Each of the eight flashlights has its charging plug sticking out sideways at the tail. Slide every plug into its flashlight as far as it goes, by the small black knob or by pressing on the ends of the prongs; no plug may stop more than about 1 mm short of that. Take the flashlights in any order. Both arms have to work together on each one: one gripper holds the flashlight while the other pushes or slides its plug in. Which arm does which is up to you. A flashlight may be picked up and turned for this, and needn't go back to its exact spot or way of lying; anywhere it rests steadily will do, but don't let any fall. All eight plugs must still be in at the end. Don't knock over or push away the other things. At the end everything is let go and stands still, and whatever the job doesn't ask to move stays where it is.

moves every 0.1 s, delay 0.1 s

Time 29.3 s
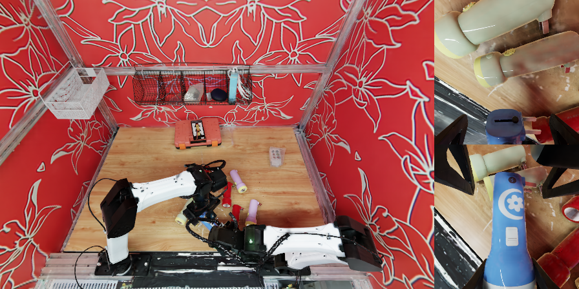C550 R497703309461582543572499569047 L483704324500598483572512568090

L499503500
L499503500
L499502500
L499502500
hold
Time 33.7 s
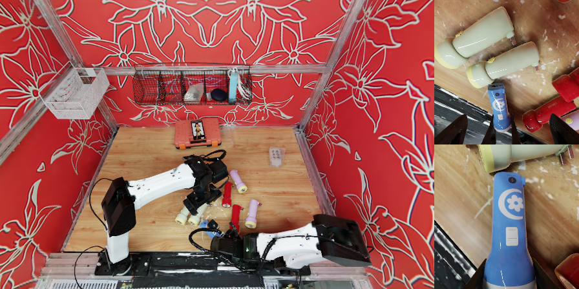C550 R499719305461583541571498570047 L484696332500600492579505561091

R500504502 L502488522514515502500
R504506501501501499514 L503488523514515503500
R506507501501501498512 L504489524514515503500
R507495501501501498509 L505490524514515504500
R509484501501501497500 L505493523514515505500
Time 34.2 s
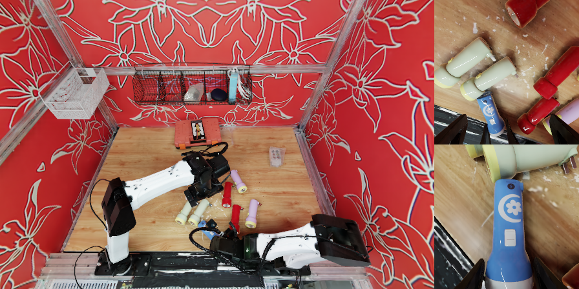C550 R496718306457580541571502570058 L486691340500600507587497548091

R511470501500502496500 L506494523513515505500
R509459502500503497500 L507494522512514505500
R510464502500504496500 L507494519511512504500
R523480505499511493500 L507493520511512505500
R534494509497517491500 L507493521511513505500
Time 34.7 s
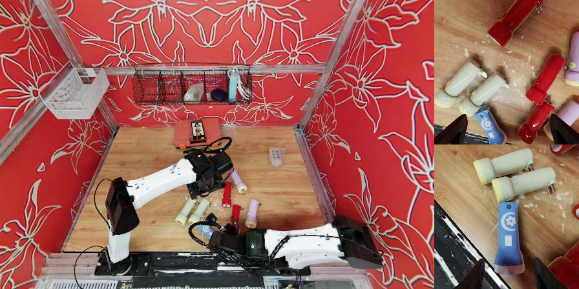C550 R495704307455578543573504568058 L487688346498598519594495535091

R541501513496523491500 L509491524512514506500
R542501516496527494500 L508491524512515507500
R541500518497530495500 L508491525512515508500
R540500518497531496500 L507491524511515509500
R540499518497531496500 L506491524511515510500
